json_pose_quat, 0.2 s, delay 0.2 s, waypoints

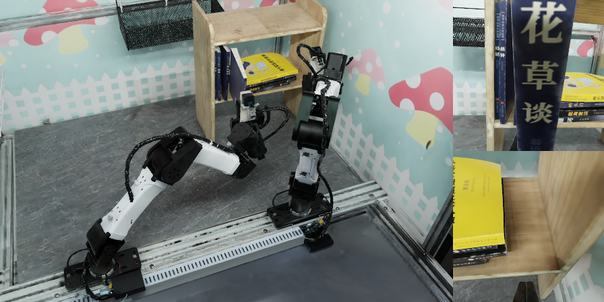R 341 -489 253, 90 -11 -41, -11 -99 3, 0. L 268 -204 266, 97 -11 22, -12 -99 5, 9. Camera -726 236 1018, 70 -28 -66, -36 -93 1
{"right": {"position": [0.341, -0.489, 0.253], "rotation": [0.044, 0.840, -0.038, 0.539], "gripper": 0.000}, "left": {"position": [0.268, -0.204, 0.266], "rotation": [0.064, 0.626, -0.018, 0.777], "gripper": 0.009}}

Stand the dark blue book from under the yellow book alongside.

{"right": {"rotation": [0.042, 0.840, -0.036, 0.540]}, "left": {"position": [0.281, -0.215, 0.240], "rotation": [0.035, 0.631, -0.031, 0.774], "gripper": 0.000}}
